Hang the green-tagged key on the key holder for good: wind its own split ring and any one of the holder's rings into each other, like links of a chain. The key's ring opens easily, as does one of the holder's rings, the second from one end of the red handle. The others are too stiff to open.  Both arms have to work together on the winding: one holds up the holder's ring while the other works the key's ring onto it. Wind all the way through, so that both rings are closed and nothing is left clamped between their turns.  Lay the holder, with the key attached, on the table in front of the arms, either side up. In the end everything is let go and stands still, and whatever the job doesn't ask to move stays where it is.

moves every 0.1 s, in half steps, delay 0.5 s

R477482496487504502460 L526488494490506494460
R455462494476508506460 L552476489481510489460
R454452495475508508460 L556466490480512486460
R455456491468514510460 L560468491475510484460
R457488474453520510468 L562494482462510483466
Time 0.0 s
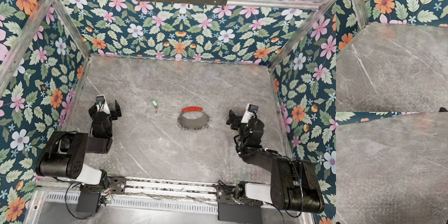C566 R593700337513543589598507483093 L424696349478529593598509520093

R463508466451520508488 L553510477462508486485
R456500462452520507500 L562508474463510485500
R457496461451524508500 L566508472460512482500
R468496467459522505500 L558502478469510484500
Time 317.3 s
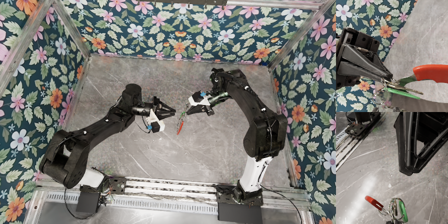C566 R523673323419548468464502593001 L510669324597522494477588457013

L501490508
L501488511507500498500
L501488514507500498500
L501492511
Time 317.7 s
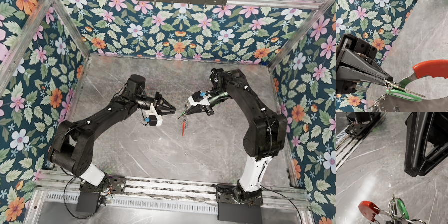C566 R523673323419548467464502593001 L510669324595522480471584455013

L499498507
hold
hold
hold
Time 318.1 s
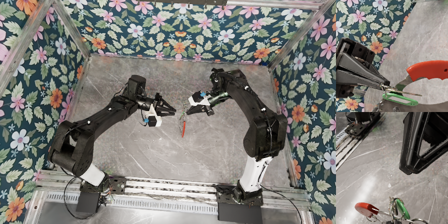C566 R523673323419548468464502593001 L510668324595522479471585456013

hold
hold
hold
hold
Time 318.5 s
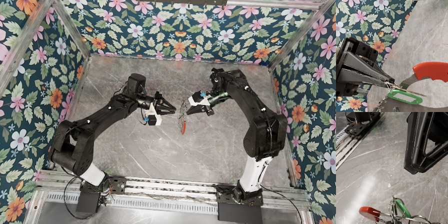C566 R523673323419548468464501593001 L510668325595522480471586457013

hold
hold
hold
hold
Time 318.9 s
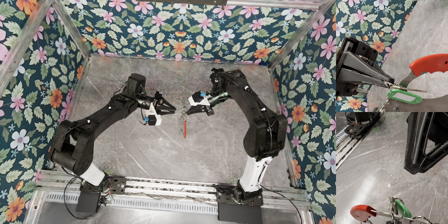C566 R523673323419548468464501593001 L510668325595522480471586457013

hold
hold
hold
hold
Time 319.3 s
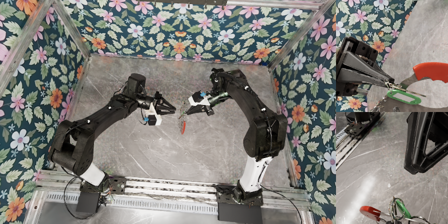C566 R523673323419548468464501593001 L510668325595522480471586457013

hold
hold
hold
hold
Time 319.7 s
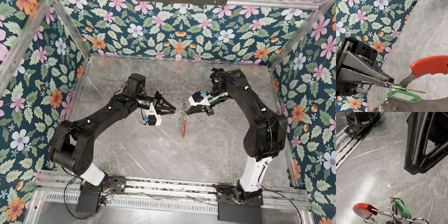C566 R523673323419548468464501593001 L510668325595522480471586457013

hold
hold
hold
hold
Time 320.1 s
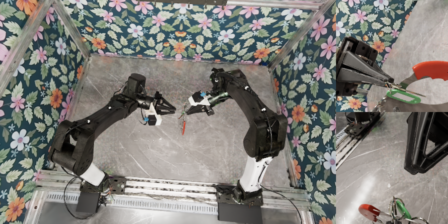C566 R523673323419548468464501593001 L510668325595522480471586457013

hold
hold
hold
hold
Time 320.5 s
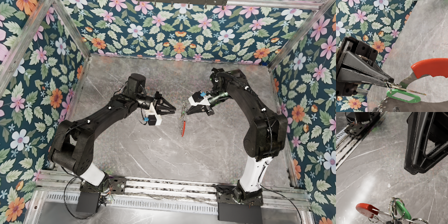C566 R523673323419548468464501593001 L510668325595522480471586457013

hold
hold
hold
hold
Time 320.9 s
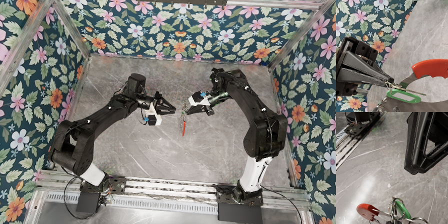C566 R523673323419548468464501593001 L510668325595522480471586457013

hold
hold
hold
hold
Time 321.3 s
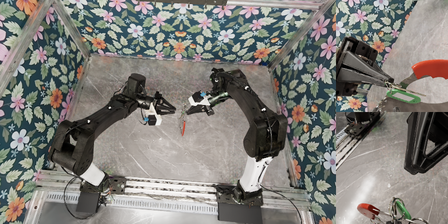C566 R523673323419548468464501593001 L510668325595522480471586457013

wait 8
R500500497503498497500 L500500497
R498500496504496495500 L498500496501498498500
R495498493508494491500 L493500489504498498500
R491496489512490489500 L489500482508498496500
R486494483517486486500 L484496476514496496500
R481492482523484483500 L481486470519494493500
R481492482530482481500 L477480468526494491500
R480492483534480479500 L477480468529492491500
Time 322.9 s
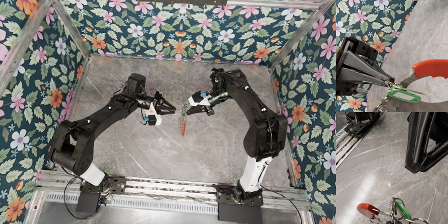C566 R524674323420550468463501593001 L510668325595522480471585456013

R479494485539480478500 L476484469532492490500
R478498486543480477500 L475486468533490489500
R478498486546480476500 L473488467533490489500
R476502485546482476500 L473488467534490487500
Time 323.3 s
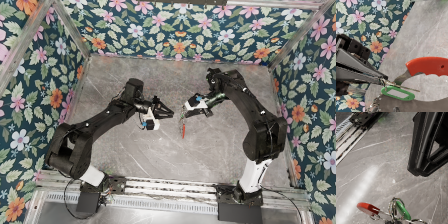C566 R521673318427559465455498589001 L507670320596521481473587458013

R478508486546484476500 L473486467536490489500
R476512488547486479500 L473486467536488489500
R477510493550488482500 L473486467536488489500
R474508496550490485500 L475488468536488489500
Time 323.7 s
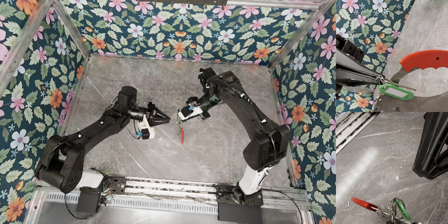C566 R517671313438572469443487581001 L503670313597519486477592467013

R473504504550492487500 L476490472533490489500
R474502509546496492500 L478490476532490490500
R479502519536500494500 L485490484526490491500
R479502522534502497500 L488490487525492492500
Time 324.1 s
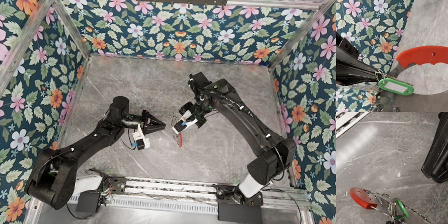C566 R514672306450584477432478570001 L498671306598516491482596478013

R478500523531502500500 L488492490522492493500
R477500517528500501500 L488492490521492494500
R478494520524502502500 L491492492518492494500
R476494522524502502500 L491492492517492496500
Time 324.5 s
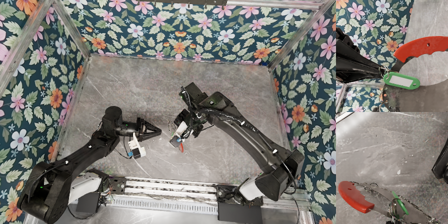C566 R512672300457590489426472561001 L495671301599513496487598488013

R476496519526502504500 L491494492517492496500
R477496517523500504500 L491494492515492495500
R479492519522502505500 L491494495514494496500
R479490524522502505500 L493496496514494496500
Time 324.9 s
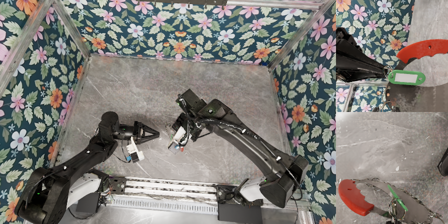C566 R511673299459591497424468556001 L493671299599511498489599494013

R479492524517504504500 L494494498511494496500
R479492524515504504500 L497494497511494496500
R481494526513504506500 L497494500510494498500
R481492526512504508500 L497494500510494498500
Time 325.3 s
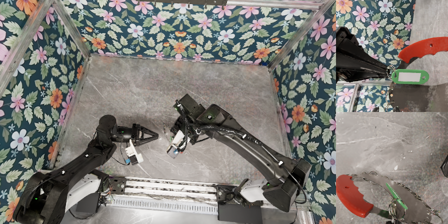C566 R510673298461592502422465552001 L492671298600509499491600497013

R481492526512504508500 L497494500507496498500
R482494521510502506500 L497496500507496498500
R487496515507502504500
R492498509
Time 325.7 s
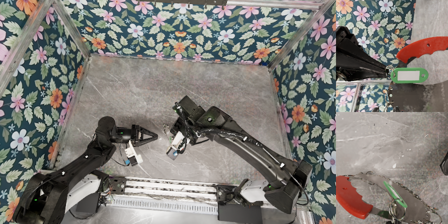C566 R510673298461592504422465552001 L492671297600509500491600499013

R496500505
hold
hold
hold
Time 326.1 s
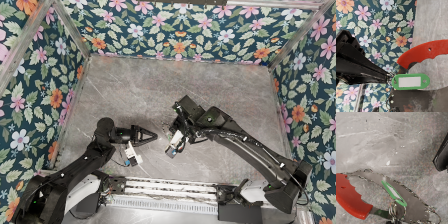C566 R508672301459591509423461551001 L491670297600508502492600501013

hold
hold
hold
hold
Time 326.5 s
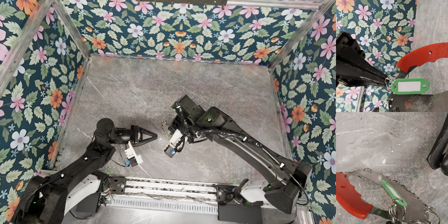C566 R508672301458590510424460551001 L491670297600508502492600502013

hold
hold
hold
hold
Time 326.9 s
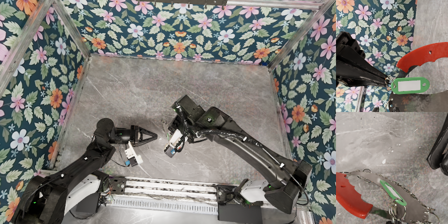C566 R508672301458590510424460551001 L491670297600508502492600502013

hold
hold
hold
hold
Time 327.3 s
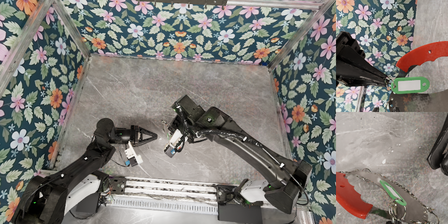C566 R508672301459590510424460551001 L491670297600508502492600502013

hold
hold
hold
hold
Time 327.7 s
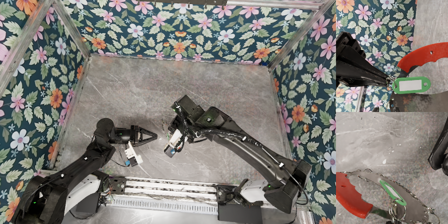C566 R508672301459591510424460551001 L491670297600508502492600502013

hold
hold
hold
hold
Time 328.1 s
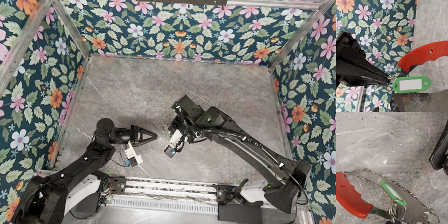C566 R508672301459591509424460551001 L491670297600508502492600502013

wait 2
R499500502500500506500 L500500500496500502500
R500500500501500508500 L500500500494500500500
R500500500500500518500 L503500500487500502500
R501502498502498525500 L502500501482498503500
R501494498505498538500 L503500500476498503500
R497484503511496546500 L503496500473498504500
